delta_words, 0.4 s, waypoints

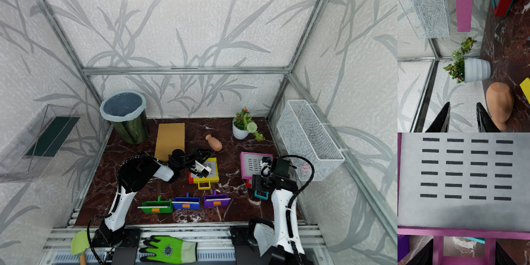R 295 767 325, 1 89 45, 100 3 -9, 64. L 56 770 494, 90 0 43, 0 100 0, 31. Camera 893, 0 77 64, 100 0 0

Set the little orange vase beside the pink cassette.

R right 23 down 27 near 10 cw 10 tipright 2 close 13 L right 0 tipaway 0 open 1
